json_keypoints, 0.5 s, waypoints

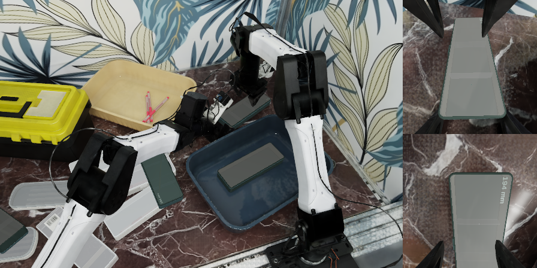R 484 -346 51, 7 -11 -99, -92 -40 -2, 61. L 428 -247 13, 33 -79 -52, -92 -39 0, 67. Camera -134 10 704, 61 -20 -77, -30 -95 1
{"right": {"points": [476.1, -333.5, 169.7, 521.4, -330.1, 51.4, 446.9, -362.4, 49.9]}, "left": {"points": [387.8, -152.1, 74.8, 387.8, -263.8, 13.0, 467.9, -229.7, 12.7]}}

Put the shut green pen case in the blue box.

{"right": {"points": [469.7, -334.2, 176.9, 521.0, -329.6, 57.8, 429.9, -368.2, 58.2]}, "left": {"points": [387.8, -152.1, 74.9, 389.4, -263.2, 13.2, 466.2, -230.4, 12.7]}}
